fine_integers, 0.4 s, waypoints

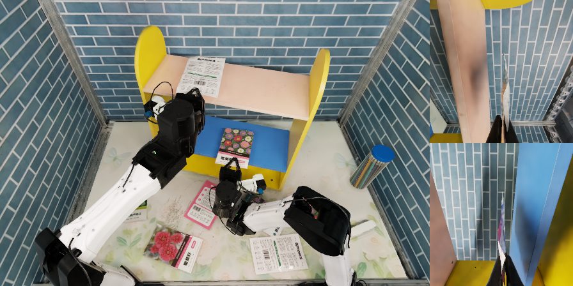R 376 -17 184, 97 -25 1, 0 -4 -100, 4. L 408 105 456, 99 -12 1, -1 1 100, 4. Camera -123 61 882, 64 -1 -77, -1 -100 1
37562,-1718,18447,-11033,13737,-14228,435,40766,10485,45630,12465,11179,11184,431

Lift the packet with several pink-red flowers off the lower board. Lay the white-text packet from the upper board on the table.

37355,-1730,19034,-10878,13719,-14118,0,29030,18410,41707,12506,9550,10576,0
